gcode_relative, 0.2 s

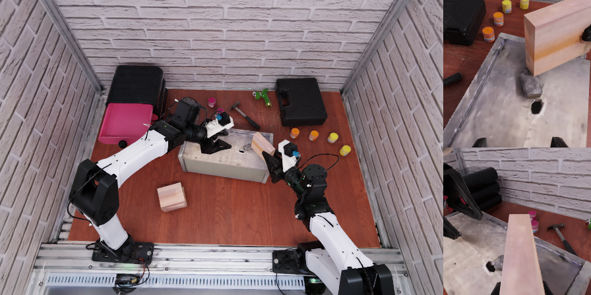R 310 -168 201, 77 62 -14, 62 -78 -9, 21. L 356 -25 194, 18 -82 -55, -97 -23 2, 46. Camera -94 -28 961, 48 2 -88, 6 -100 1

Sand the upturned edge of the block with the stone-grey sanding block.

T1 G91 G1 X1.3 Y-9.6 Z1.2 A-0.1 B-0.2 C-1.3 S5.3
T2 G91 G1 X-4.4 Y-5.1 Z-1.4 A0.1 B-0.2 C-0.2 S45.8
